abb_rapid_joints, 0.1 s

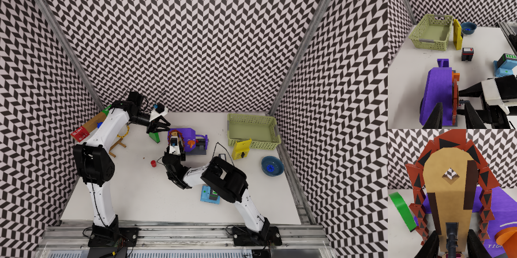R joints 56 125 67 47 55 10, 403 53 125, 99 2 -13, 2 -100 -2, 36. L joints -10 119 116 -67 58 66, 420 84 245, 2 -87 -49, -100 -3 1, 25. Camera -111 -40 878, 63 0 -78, -1 -100 0
T_ROB_R: MoveAbsJ [56.4,125.0,67.2,47.0,54.8,10.1], vmax, fine, tool0;
T_ROB_R: g_MoveTo 35.6;
T_ROB_L: MoveAbsJ [-10.3,118.6,116.0,-66.5,58.4,66.1], vmax, fine, tool0;
T_ROB_L: g_MoveTo 25.3;

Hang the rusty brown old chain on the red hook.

T_ROB_R: g_MoveTo 27.9;
T_ROB_L: MoveAbsJ [-12.5,117.5,112.9,-61.2,57.0,62.8], vmax, fine, tool0;
T_ROB_L: g_MoveTo 24.3;
